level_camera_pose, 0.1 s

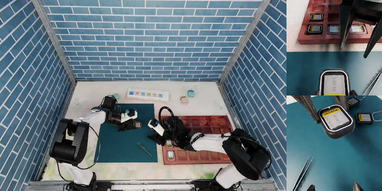R 60 805 388, -76 55 34, 42 3 91, 44. L -37 774 426, 86 51 2, 2 0 -100, 36. Camera 881, 1 77 64, 100 -2 0
R515701347424555534542503591044 L491693356586551502502500400036

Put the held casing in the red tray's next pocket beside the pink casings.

R513695350411544512514501599053 L491693356586551501502500400029
